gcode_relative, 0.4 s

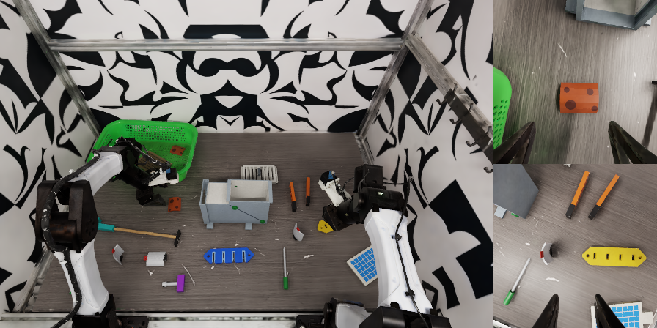R 261 -307 175, 38 17 -91, 42 -91 0, 32. L 400 217 62, 5 -47 -88, -99 -12 1, 71. Camera -108 -57 884, 62 -1 -79, -1 -100 1

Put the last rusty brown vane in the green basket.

T1 G91 G1 X0.0 Y0.0 Z0.0 A0.0 B0.0 C0.0 S31.8
T2 G91 G1 X-0.7 Y-0.4 Z-9.7 A-0.1 B-0.3 C0.2 S71.1
